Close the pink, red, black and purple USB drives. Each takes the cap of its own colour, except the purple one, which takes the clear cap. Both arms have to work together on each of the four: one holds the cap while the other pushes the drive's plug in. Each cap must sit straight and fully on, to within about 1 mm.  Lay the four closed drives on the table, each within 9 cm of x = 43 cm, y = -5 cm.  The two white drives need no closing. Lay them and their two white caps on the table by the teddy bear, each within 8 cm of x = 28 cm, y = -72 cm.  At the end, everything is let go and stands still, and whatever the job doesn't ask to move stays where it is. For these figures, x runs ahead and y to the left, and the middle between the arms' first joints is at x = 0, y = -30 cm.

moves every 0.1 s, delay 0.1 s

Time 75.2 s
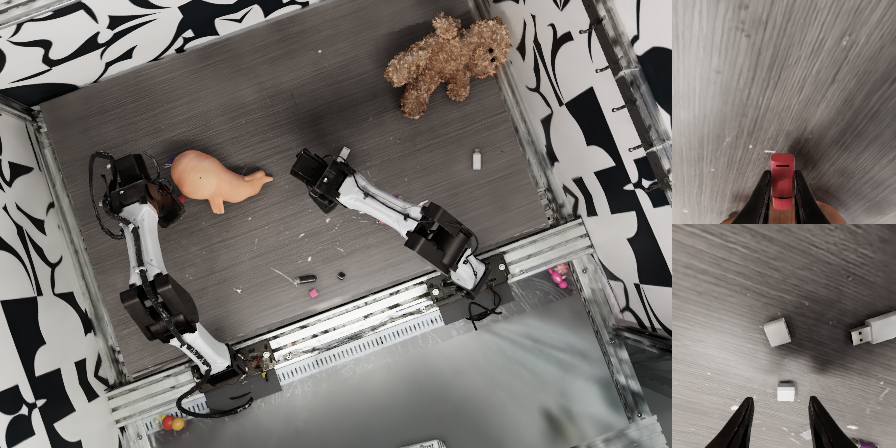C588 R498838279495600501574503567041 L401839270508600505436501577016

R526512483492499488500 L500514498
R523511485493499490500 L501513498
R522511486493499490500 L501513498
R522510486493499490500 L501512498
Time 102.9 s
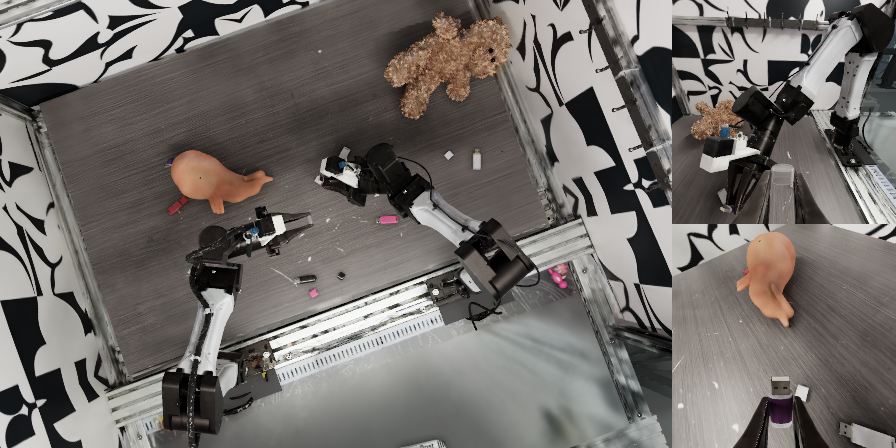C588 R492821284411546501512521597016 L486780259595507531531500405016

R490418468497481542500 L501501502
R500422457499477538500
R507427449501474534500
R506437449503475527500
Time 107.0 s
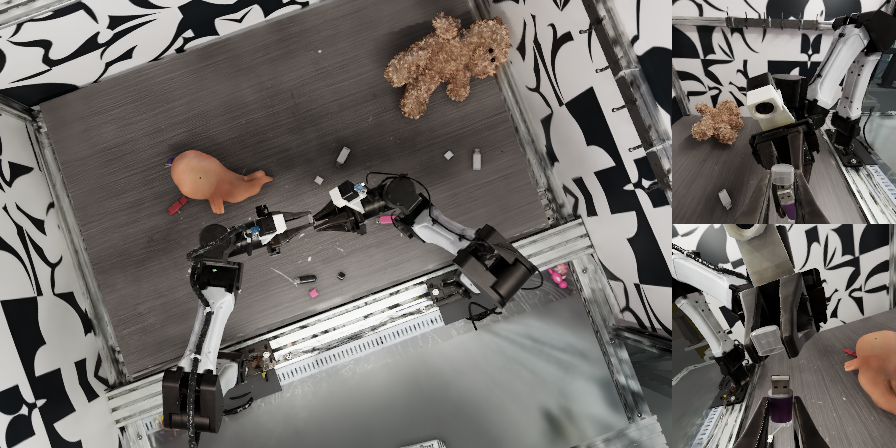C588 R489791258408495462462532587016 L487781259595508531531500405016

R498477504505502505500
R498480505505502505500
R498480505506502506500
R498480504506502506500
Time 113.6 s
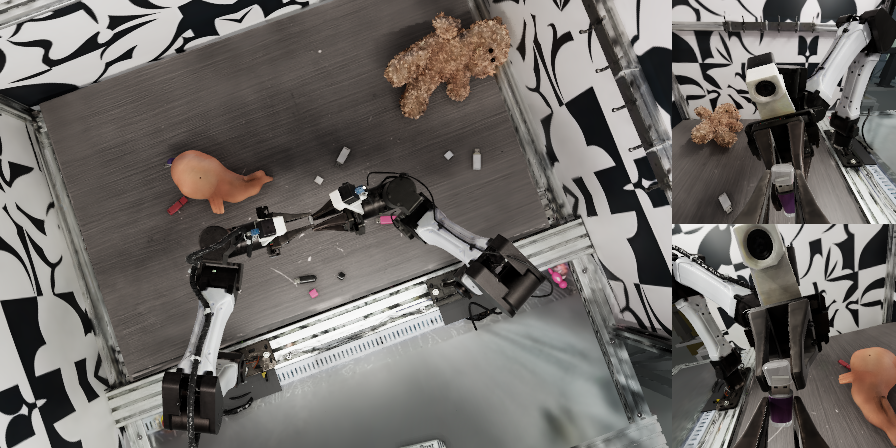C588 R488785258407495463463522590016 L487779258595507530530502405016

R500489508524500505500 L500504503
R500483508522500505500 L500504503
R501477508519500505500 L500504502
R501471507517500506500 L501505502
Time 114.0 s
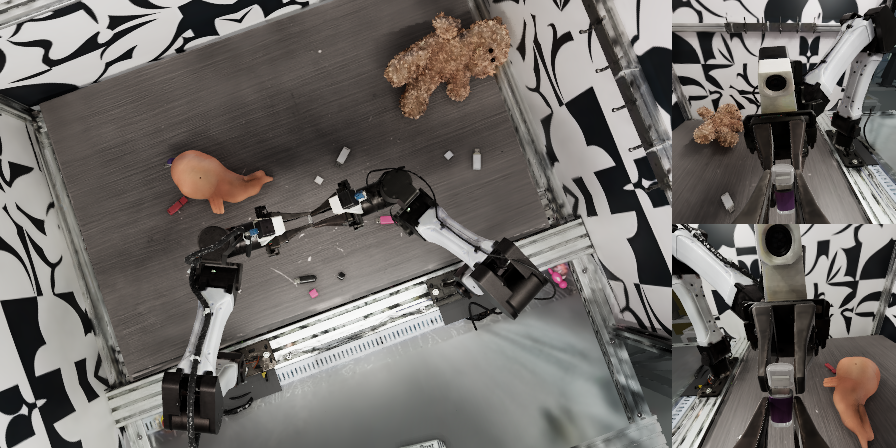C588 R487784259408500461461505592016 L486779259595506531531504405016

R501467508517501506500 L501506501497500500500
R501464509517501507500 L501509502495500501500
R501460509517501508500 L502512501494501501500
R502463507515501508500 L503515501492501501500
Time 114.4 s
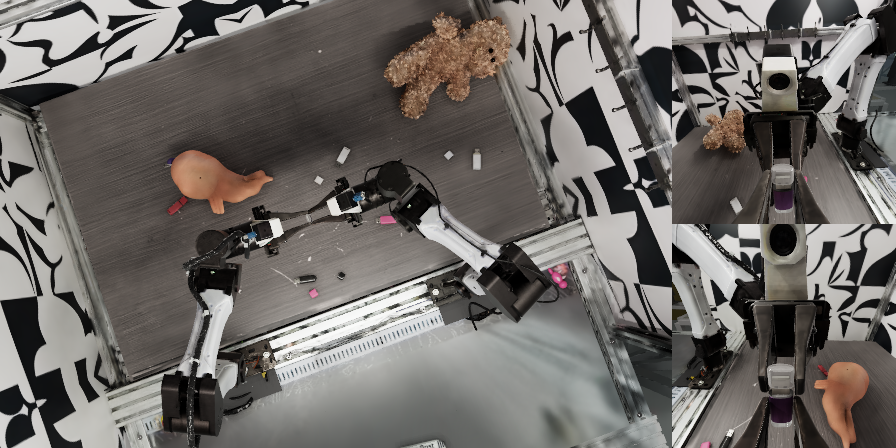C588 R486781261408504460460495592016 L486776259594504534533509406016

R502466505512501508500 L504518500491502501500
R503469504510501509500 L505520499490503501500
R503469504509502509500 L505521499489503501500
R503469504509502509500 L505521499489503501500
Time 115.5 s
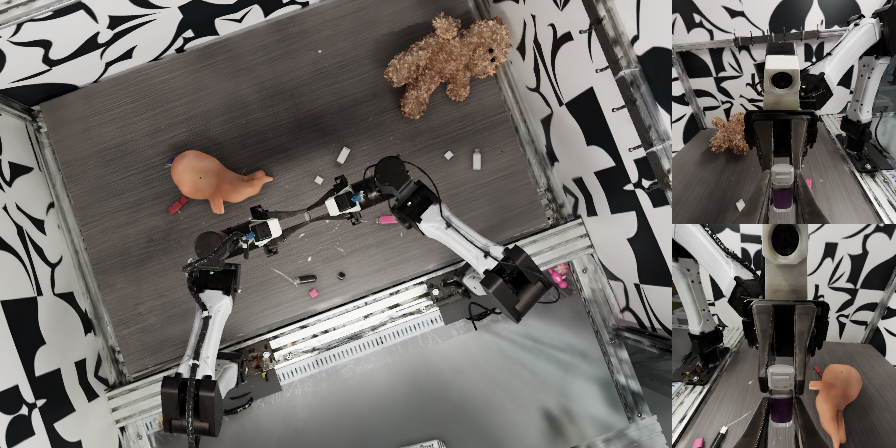C588 R486779262408506460460491591016 L485775260594503535535511407016

R502463504509501510500 L505521498489504501500
R503464501505501510500 L505522497488504501500
R503464499502501510500 L505523497488504501500
R504464498499501510500 L505523497488504501500
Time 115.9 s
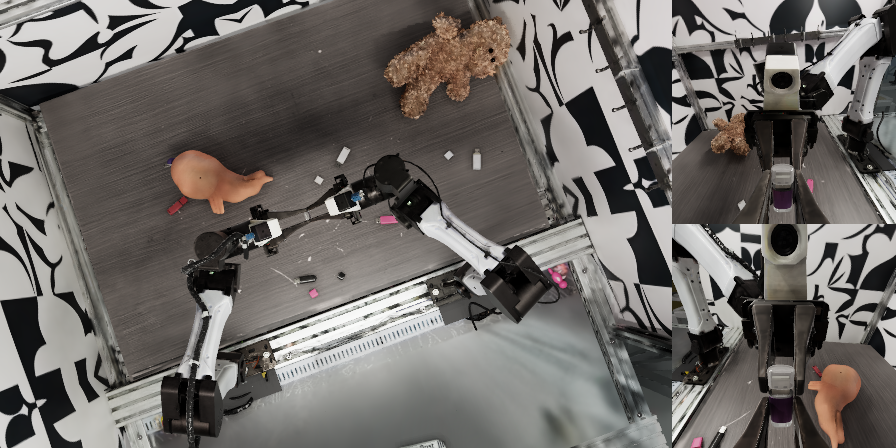C588 R486779262409506460460492591016 L485774260593503536535512407016

R504465501503501510500 L505524497488504501500
R504467502507501511500 L506526497487505501500
R504468503510501511500 L506527497487505502500
R504468504512501511500 L506527497487505502500
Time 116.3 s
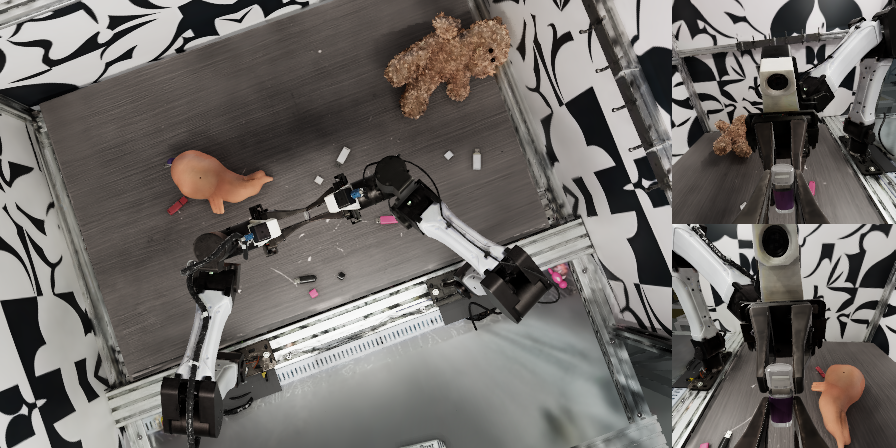C588 R486778262408505460460496592016 L485773260593502536536513408016

R504468504512501511500 L506528497487505502500
R503468503512501511500 L506528497486505502500
R503468502511501510500 L506528497486505501500
R503468503510501510500 L506528497486505501500
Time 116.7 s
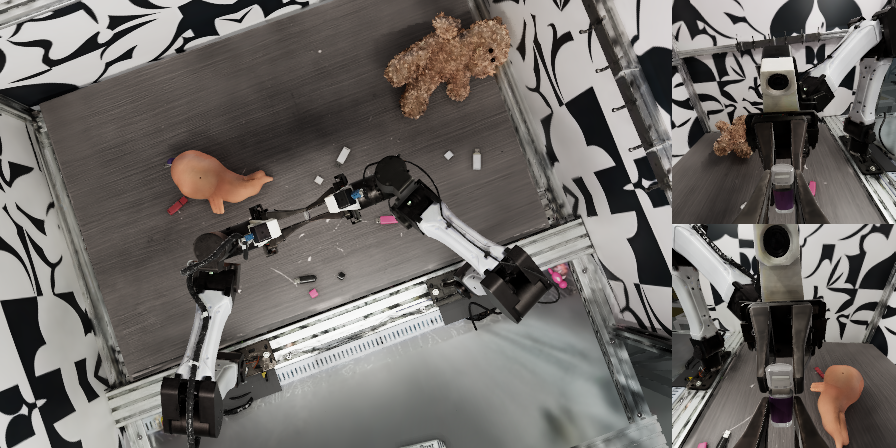C588 R486778262408505460460494591016 L485773260593502536536514408016

R503468503510501510500 L506528497486505501500
R503468503510501510500 L506528497486504501500
R503468503510501510500 L506528497486504501500
R504468504510501510500 L506528497486504501500
R503466505512501510500 L506528497486505501500
R503464505515500511500 L506527497486504501500
R502462505517499511500 L506528497486504501500
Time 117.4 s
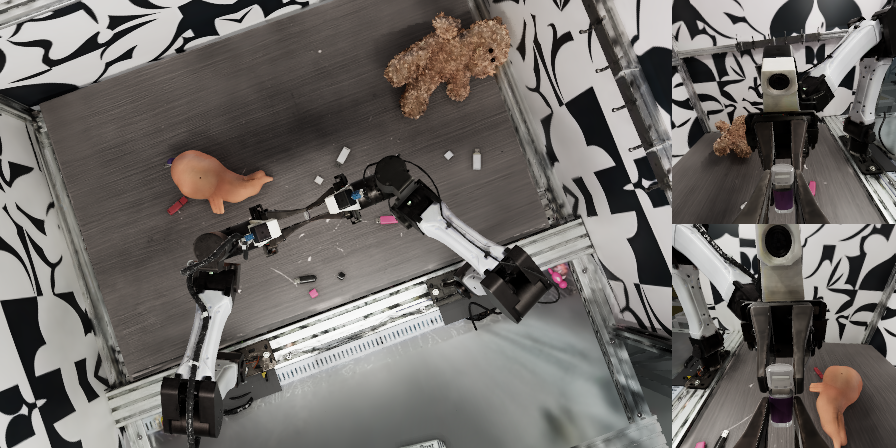C588 R486777262408505460460493591016 L485773260593502536536514408016

R502461506518499511500 L506528497486505501500
R503462503513500511500 L506529496485505502500
R503464501508500511500 L506530496484505502500
R504465498504500510500 L506531496483505502500
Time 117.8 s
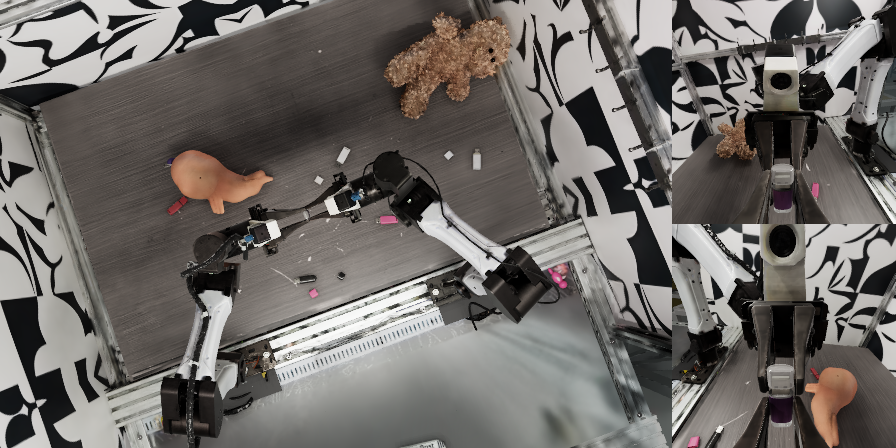C588 R486776262409506459459488590016 L485772261593501537536516408016

R505465497501500510500 L506531496484505502500
R505466499504501510500 L506532496484505502500
R505466501507501511500 L507533495483506502500
R504467502511501511500 L507534495483506502500
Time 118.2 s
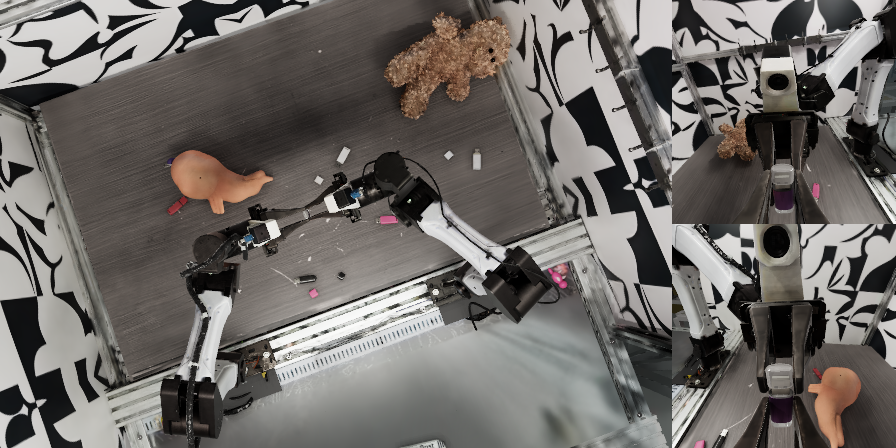C588 R486776262409506459459492591016 L485771261593501537537516408016

R504467503513501512500 L507534495483506502500
R504467503512500511500 L507534495483506502500
R504467503512500511500 L507534495483506502500
R504467502511500511500 L507534495483506502500
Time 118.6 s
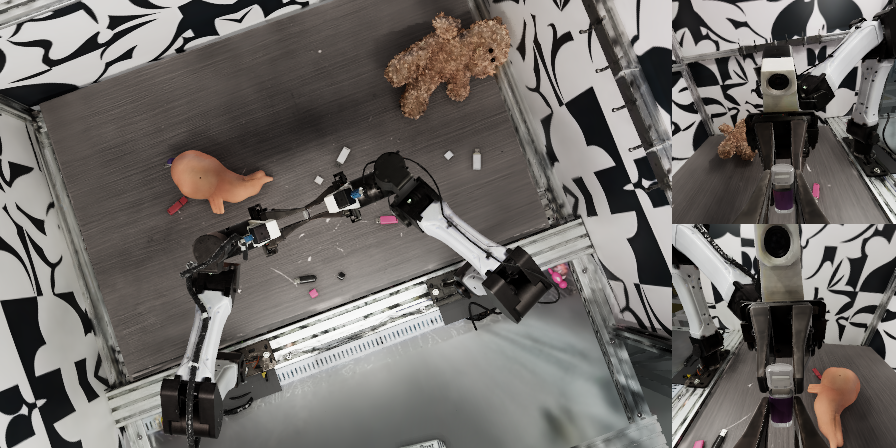C588 R486776262409506459459491591016 L485771261593501537537516408016

R504467502511500511500 L507534495483506502500
R504467502511500511500 L507534495483506502500
R504467502511500511500 L506534495483506501500
R503467501510500511500 L506534495483506501500
R503467501510500511500 L507534495483506502500
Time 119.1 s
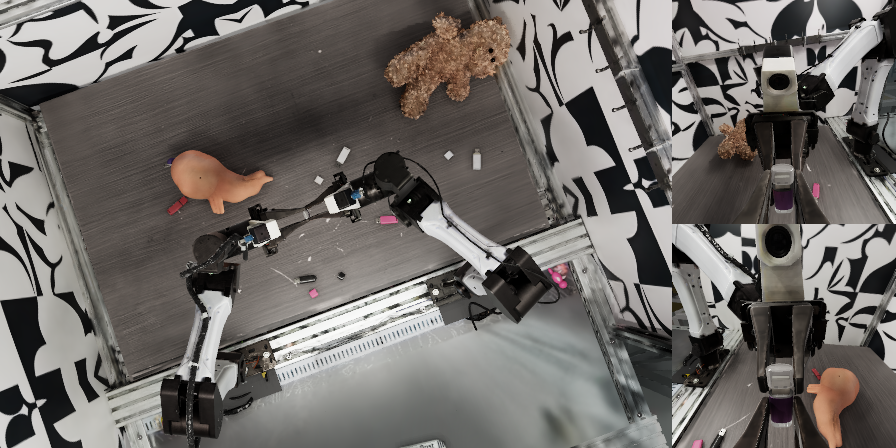C588 R486776262409506459459490591016 L485771261593501537537516408016

R503466502512500511500 L507534495483506502500
R504466504514499511500 L506534496483506502500
R503466505516499511500 L506534496483506502500
R503465505517498511500 L507534495483506501500
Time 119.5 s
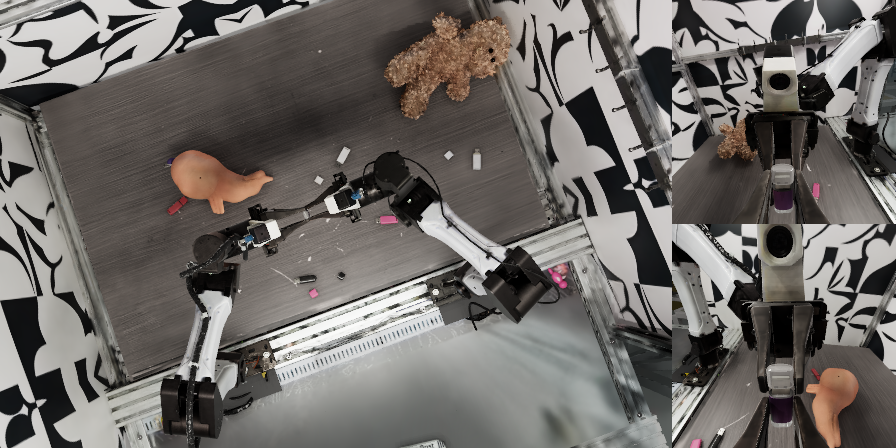C588 R486776262409506459459489590016 L485771261593501537536516408016

R503466502513498510500 L507534496483506501500
R504466500508499510500 L507534495482506501500
R504468498503499510500 L506535496482506502500
R505468497500499509500 L506535496482506502500
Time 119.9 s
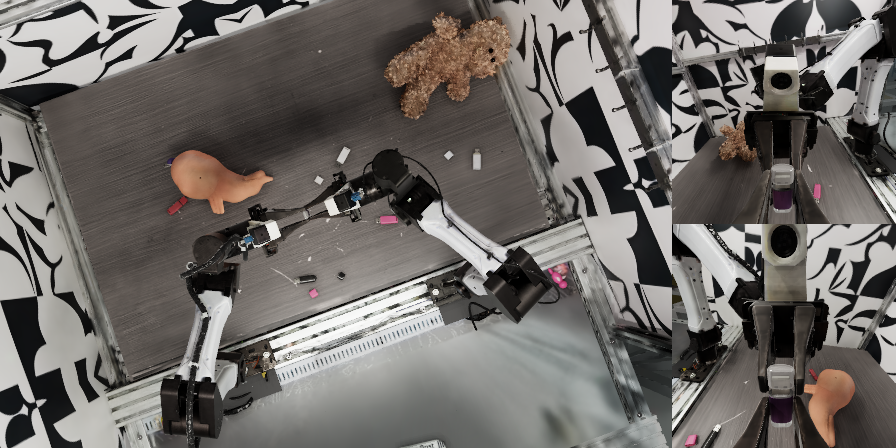C588 R485775262409507459458486590016 L485771261593500537537517409016

R505468499503500510500 L507536495482506502500
R505469501507500510500 L507537495482506502500
R504469502510500511500 L507537495481506502500
R504469503512499511500 L507537495481506502500
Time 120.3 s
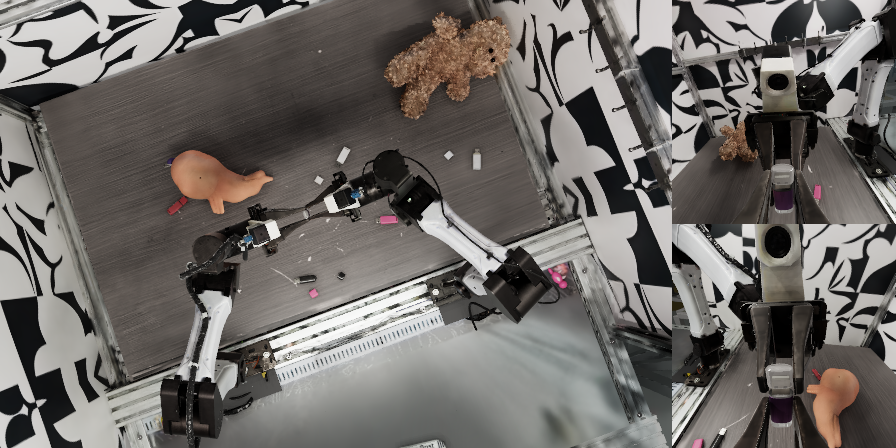C588 R486775263409506459458490590016 L485771261593500537537517409016

R504469503512499511500 L507537495481506502500
R504469502512499511500 L507537495481506502500
R503469501511499511500 L507537495482506502500
R503469501511499510500 L507537495482506502500
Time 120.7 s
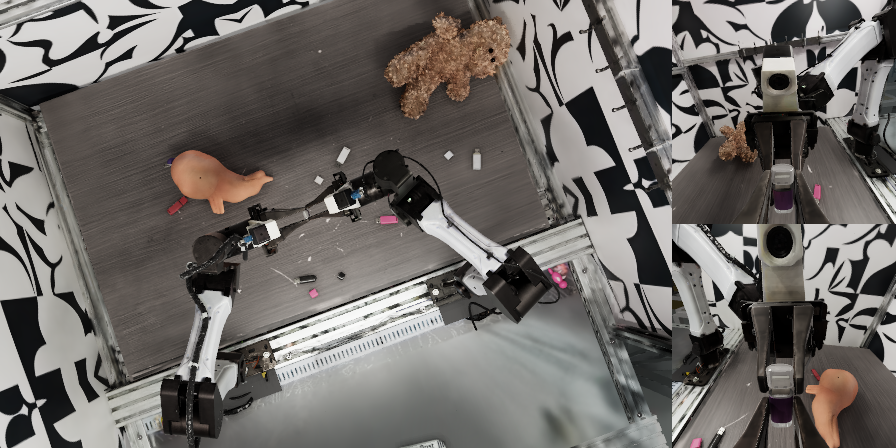C588 R486775262409506459458489590016 L485771261593500537537517409016

R503469501510499510500 L506537495481506502500
R504469502510499510500 L506537495482506502500
R504469502510499510500 L507537495482506502500
R503469502510499510500 L506537495482505502500
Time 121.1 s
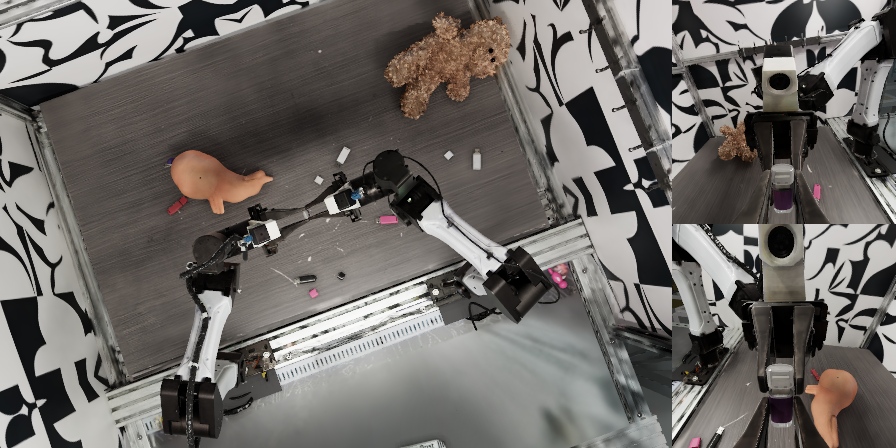C588 R486775262409506459458488590016 L485771261593500537536517408016

R504483499504500508500 L506537495482505502500
R504498497497500506500 L506537495482505502500
R505504497496500506500 L506537496482505502500
R505515498491501504500 L505534496483505502500
R503523497488502502500 L504528497486505501500
R503523497488502501500 L503523498489504501500
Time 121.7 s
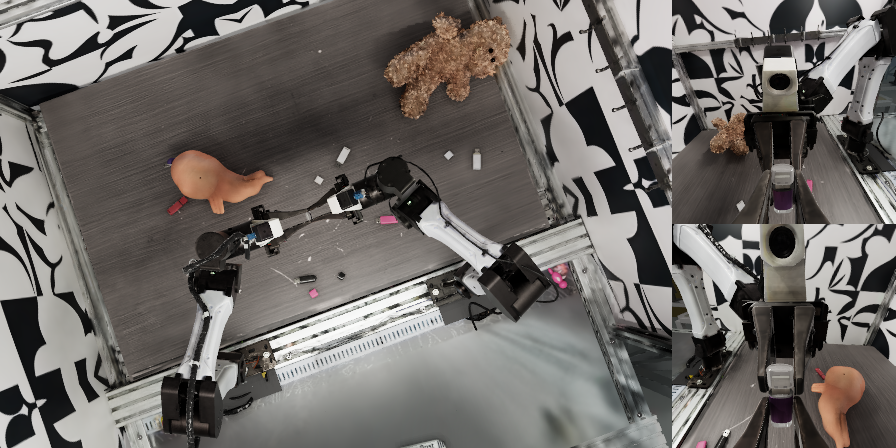C588 R487780261409502459459494591016 L486775260594504535535510407016

R503513497490501500500 L503517498492503501500
R503503498492501500500 L502509499495502500500
R502499500499500500500 L502506500497502500500
R502497503505500501500 L501506500497502500500
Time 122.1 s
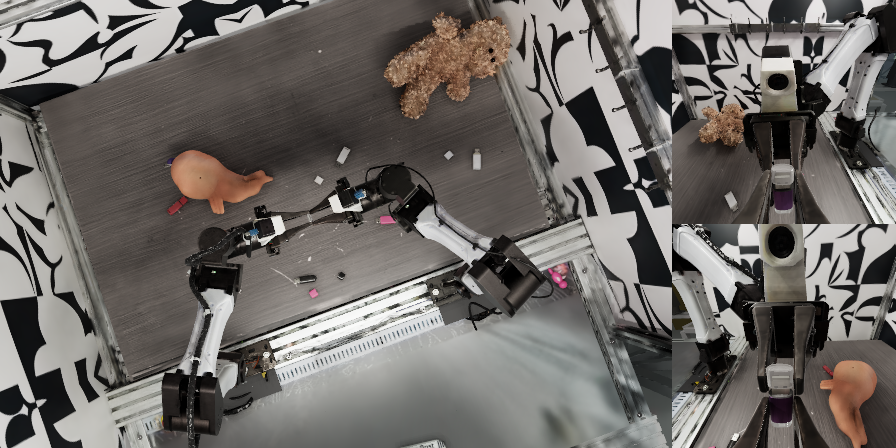C588 R487783260408499460460502592016 L486779259594506533533504406016

R501496505510500502500 L501506500497502500500
R500494508512500502500 L501506500497502500500
R501484508512501503500 L502506500497502500500
R501475507512501503500 L503506500497502500500
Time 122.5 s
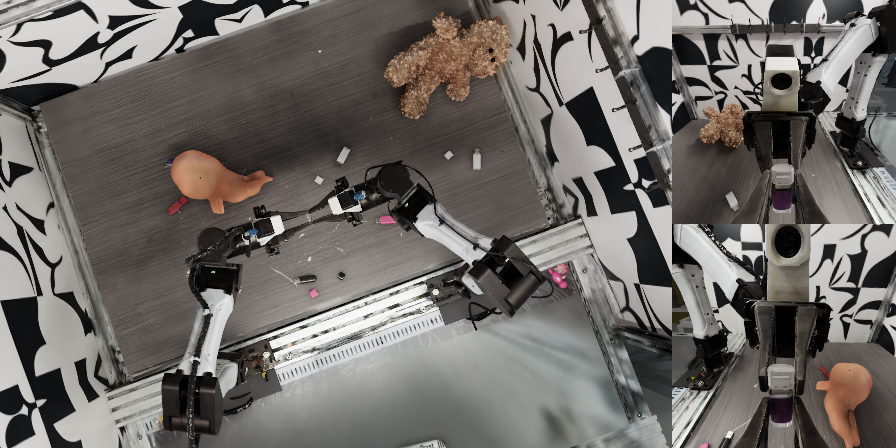C588 R486783261409501459459496591016 L486779260594506534533504406016

R502467505512501504500 L503508499496502501500
R502459505512501506500 L503509499495502501500
R502453505513501508500 L504512498493503501500
R502448505514501509500 L504516498491503501500
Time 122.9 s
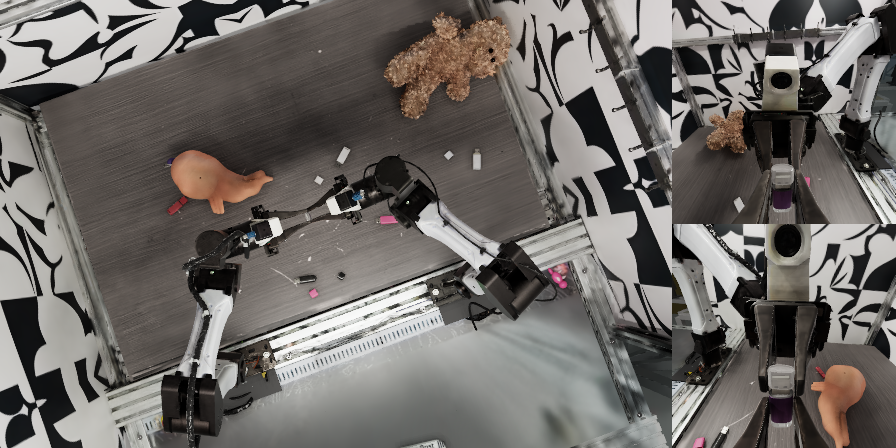C588 R486780262409504458458491590016 L485775260594504535535510407016

R502453505513501509500 L505521498489504501500
R503457504512502510500 L506525497488504501500
R504461503511502510500 L506529497486505501500
R504463503510502510500 L507530497485505501500
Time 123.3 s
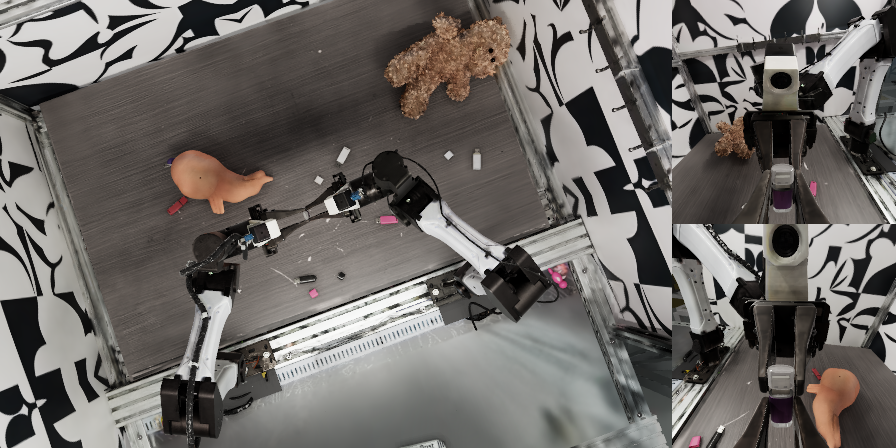C588 R485777262409506458458488590016 L485772260593502536536514408016

R504463504510502510500 L507530497485505501500
R504463504509502510500 L506531497485505501500
R504463503509502510500 L506531497485505501500
R504463503509502510500 L507531497485505502500
R503463504510502510500 L506531497485505502500
R503463505511502510500 L506531497485505501500
R503463505512502510500 L507531497485505501500
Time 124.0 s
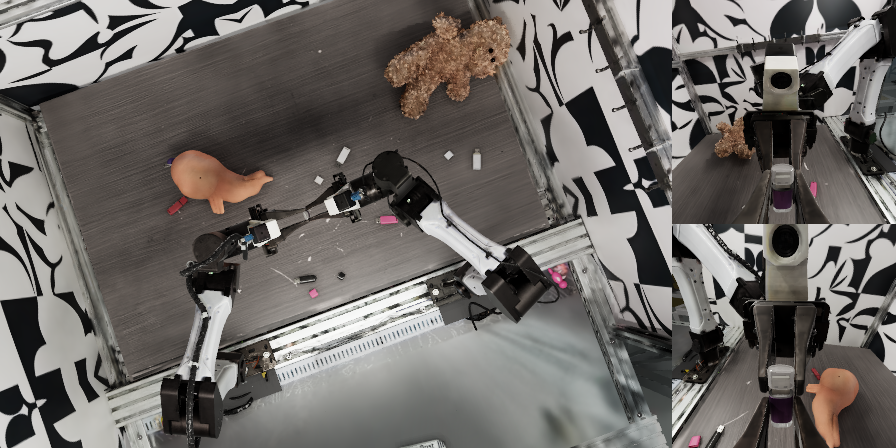C588 R486776262409507458458488590016 L485772260593501536536515408016

R503463506512502510500 L507531496485505501500
R503464504508502510500 L507531496485505502500
R504465501505502510500 L507532496484505502500
R504465499501502509500 L507532496484505502500
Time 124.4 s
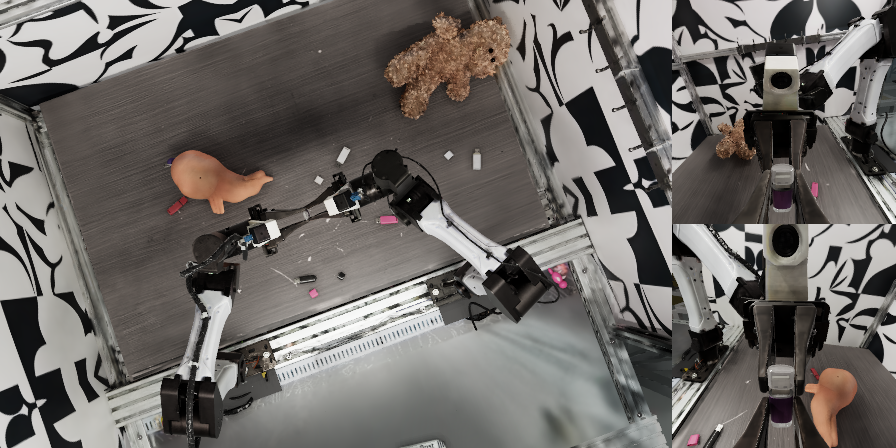C588 R485776262409507458458487590016 L485772261593501537536516408016

R505465498499502509500 L507532496484505502500
R505466500503502510500 L507533496484505502500
R505466501507502511500 L507534495483506502500
R505466502511501512500 L507533495483506502500
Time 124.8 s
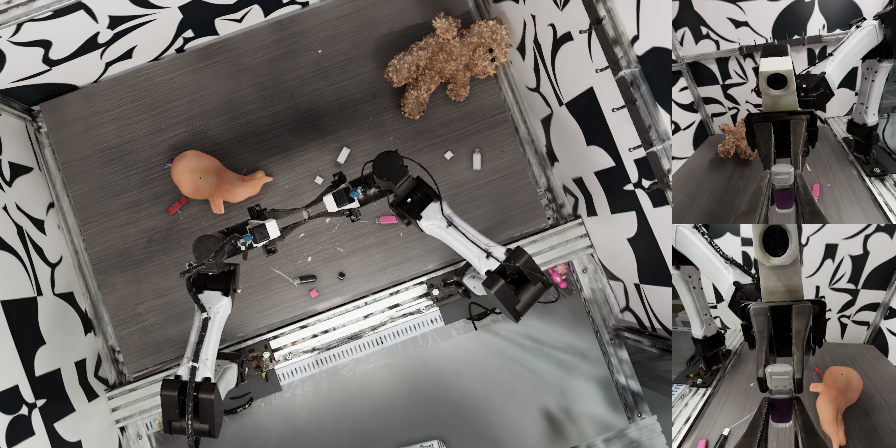C588 R485776262409506459458493591016 L485771261593501537537516408016

R504466503513501512500 L507534495483506502500
R504466503513501512500 L508533495483506502500
R504466502512501512500 L507534495483506502500
R504466502511501511500 L507533495483506502500
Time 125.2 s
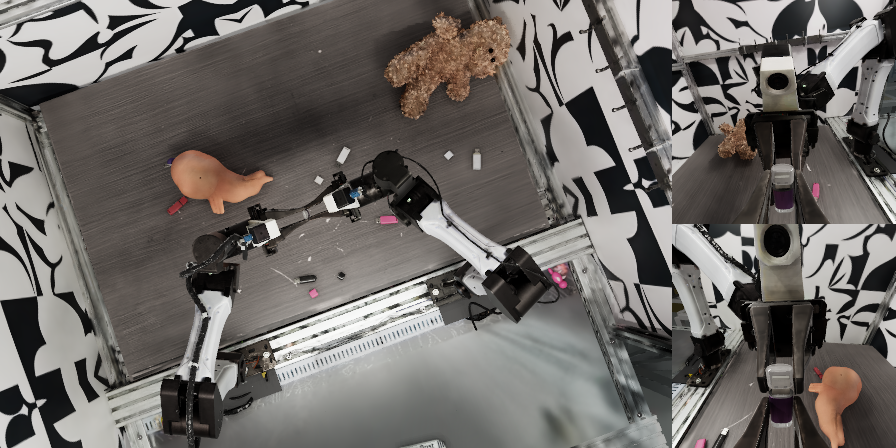C588 R485776262409506459458492591016 L485772261593501537537516408016

R504466502511501511500 L507533495483506502500
R504466503511501511500 L507533495483506502500
R504466503511501511500 L507533495483506502500
R504466502511501511500 L507533495483506501500
R504466502511501511500 L507533495483506501500
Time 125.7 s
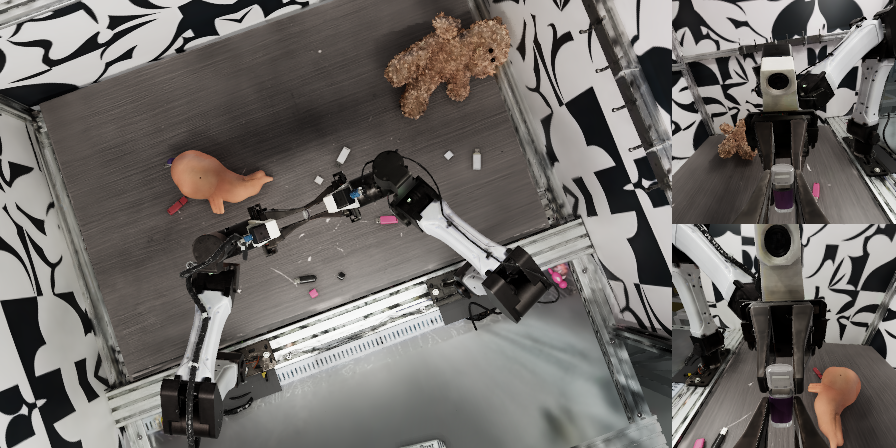C588 R485776262409506459458491591016 L485772261593501537537516408016

R504466503512501511500 L507533495483506501500
R504466504514500512500 L508533495483506502500
R504465505516500512500 L507533495483506502500
R503465505517499512500 L507533495483506502500
R503465502512499511500 L507533495483506501500
R504466500507499510500 L507533495483506501500
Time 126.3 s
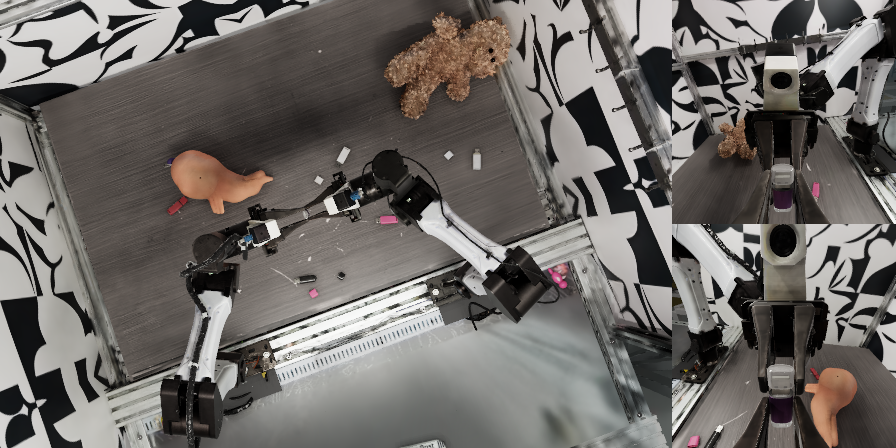C588 R485776263409507459458487590016 L485772261593501537537516408016

R504466498503500510500 L507533495483506501500
R505466496501500510500 L507533495484506501500
R505466498504500511500 L507533495484506502500
R505467501508500511500 L507534495484506502500
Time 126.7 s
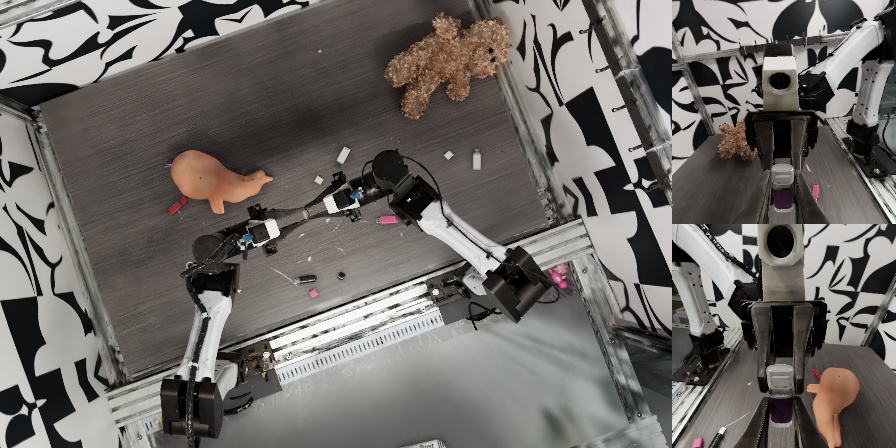C588 R485776262409506459458491590016 L485771261593501538537515408016

R504467502511500511500 L507535495484506502500
R504467503513500511500 L507535495484506502500
R504468503513500511500 L507535495484506502500
R504467502512500511500 L507535495484506502500
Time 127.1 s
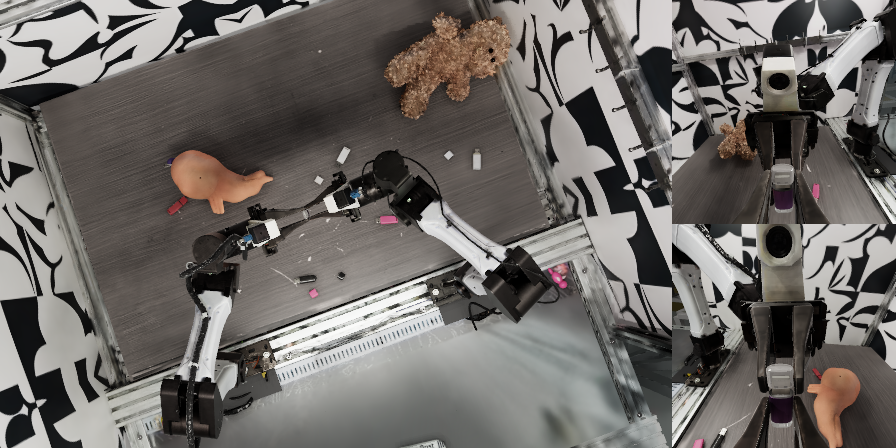C588 R485776262409506459458491590016 L485771261593501537537516408016

R503467502511500511500 L507534495483506502500
R503467502510500510500 L507534495483506502500
R504467502510500510500 L507534495483506502500
R504467502510500510500 L507534495483506502500
R504467502510500510500 L507534495483506502500
R503467502510500510500 L507534496483506502500
R504463500511499512500 L506538497482505502500
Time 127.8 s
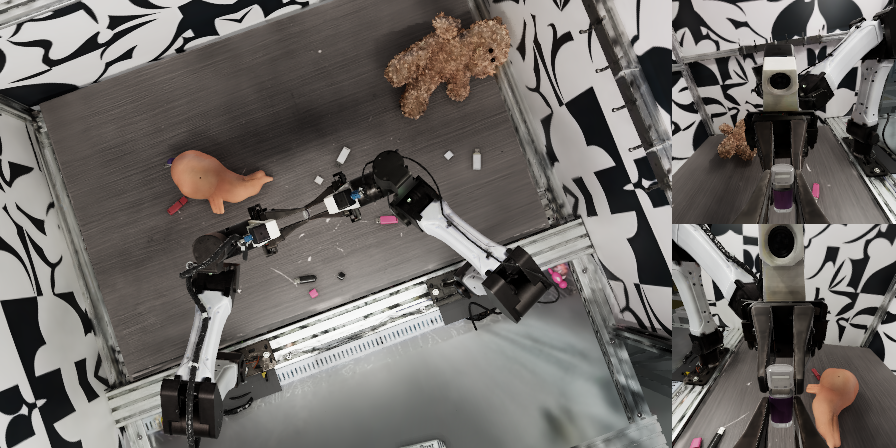C588 R485776262409506459458489590016 L485771261593501537537516408016

R504458497512498513500 L504541498481504502500
R505455495513498514500 L503545500479502502500
R505452494514498515500 L502548501478502502500
R505451494514498515500 L502549501478502502500
R506449493515497516500 L501551501477501502500
R506446491516497516500 L500553502476500502500
R506444490516496517500 L499555503475500502500
R507443490517496518500 L500555503475500502500
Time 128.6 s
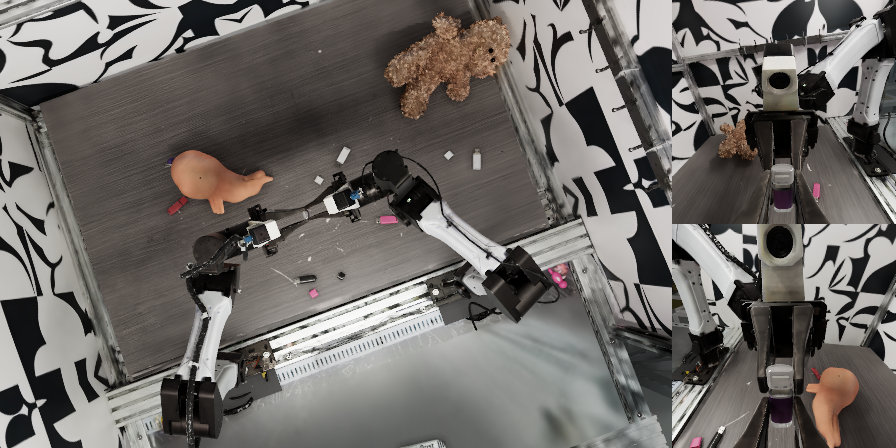C588 R485776262409507459458490590016 L485772261593501538537516409016

R507442489515496517500 L500553503476500502500
R507442489513497517500 L501551502476501502500
R507442489513496517500 L500551502475501502500
R507442489514496517500 L501551502475501502500
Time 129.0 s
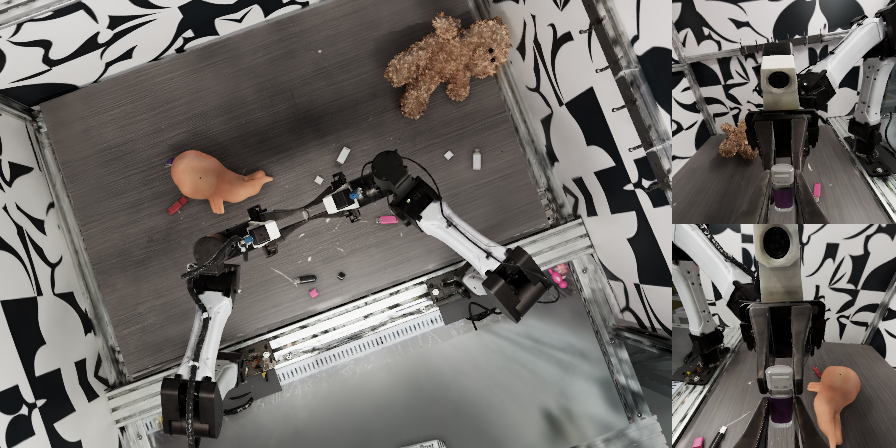C588 R485776262409507459459491591016 L484772261592500538538517409016

R507441490519496519500 L501550501476501502500
R507441491524495521500 L501550501475501502500
R507441491524495521500 L501551502475501502500
R507441491522495520500 L501552502475501502500
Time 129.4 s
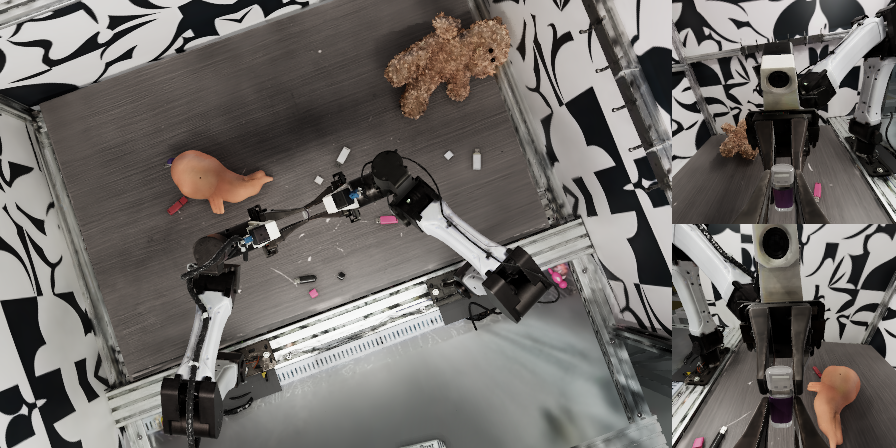C588 R485776262409507459459490591016 L484772261592500539538517409016

R507442490518495519500 L501552502475501502500
R507442489515496517500 L501551502475501502500
R507443489514496517500 L501551502475501502500
R508443489515496517500 L501551502475501502500
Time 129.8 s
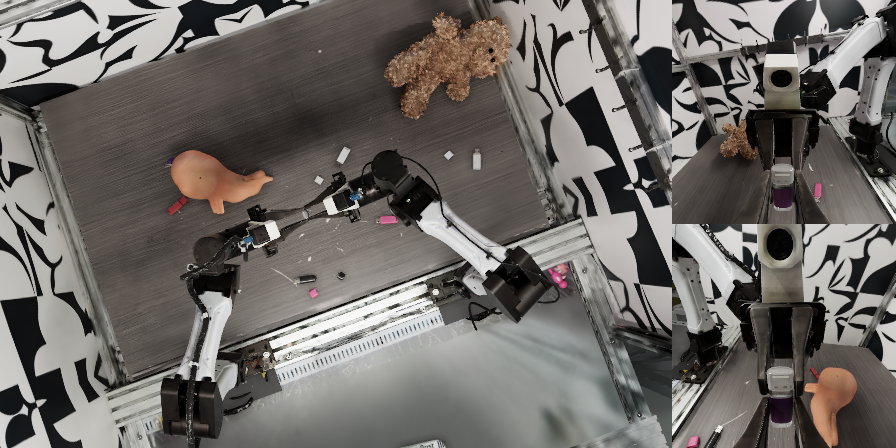C588 R485776262409507459459488590016 L484772261592500539538517409016

R508443489515496518500 L500551502475501502500
R508443489515496518500 L500551502475501502500
R508443489516496518500 L501551502475502502500
R508443489516496518500 L501551501475502502500
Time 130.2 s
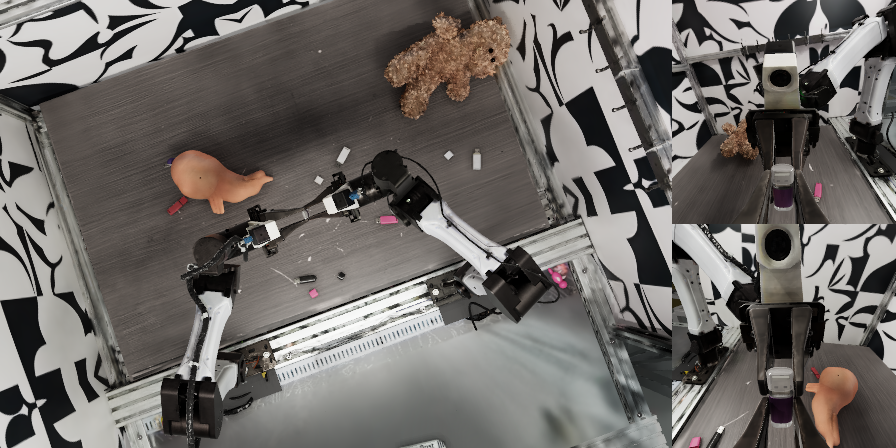C588 R485776262409507459459489590016 L484772261592500539538517409016

R508443489516496518500 L501550501475502502500
R508443489516496518500 L501550501475502502500
R508438488518495519500 L501556501474501502500
R509434486519495521500 L501561501472501502500
R509430484521495522500 L500566501470500502500
R509430484521495522500 L500565501470501502500
R509430484520494522500 L500563501470501502500
